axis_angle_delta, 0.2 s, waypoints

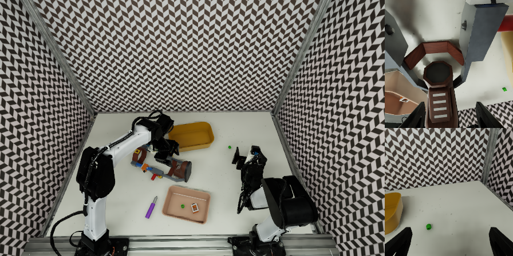R 364 -312 132, 98 -17 -11, -17 -98 -4, 93. L 339 34 108, -7 -38 -92, 91 -41 10, 62. Camera -114 -56 892, 63 0 -77, -1 -100 -1

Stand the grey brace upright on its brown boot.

right position: 0.0 0.0 0.0
left position: -1.5 0.1 -1.8; rotation: 0.22 0.96 0.19 4.7; gripper: 6.1
